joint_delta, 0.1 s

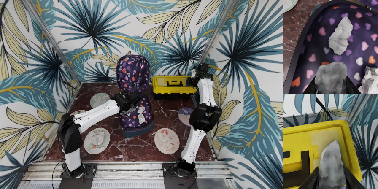R joints -18 127 130 -54 -6 -7, 553 -458 201, 61 -9 -79, -15 -99 0, 44. L joints -47 113 99 -60 -24 -69, 351 30 137, 46 8 -88, 39 -91 12, 44. Camera -38 -61 799, 62 -2 -78, -1 -100 1

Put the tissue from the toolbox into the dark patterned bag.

R500502505495499501493 L496522483519498512493
